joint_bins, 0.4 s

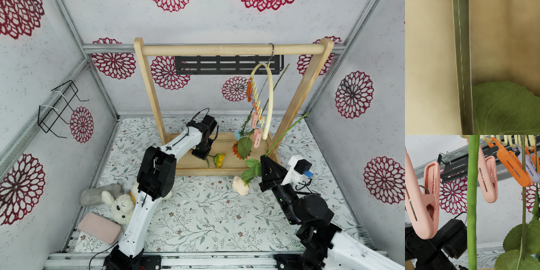R joints 43 44 18 36 22 18, 259 -145 293, 92 35 19, 39 -84 -36, 3. L joints -29 140 121 -59 -1 -92, 456 46 33, 20 -9 -98, 86 -46 22, 2. Camera -59 59 798, 64 -1 -77, -1 -100 0

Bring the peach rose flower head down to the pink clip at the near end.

128 127 127 129 128 128 1 128 128 129 127 128 128 0
